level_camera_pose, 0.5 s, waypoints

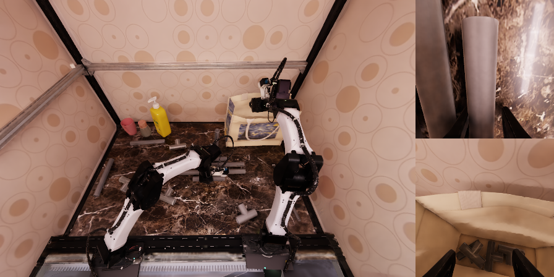R 257 490 646, -19 55 81, 97 0 23, 65. L 6 778 360, 16 99 -1, 3 -1 -100, 37. Camera 795, 0 77 64, 100 -1 0
R564623412481555581597500523065 L502694340516599499503499400037

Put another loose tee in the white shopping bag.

R564622412481554582598500522066 L503683342518598500503500400037
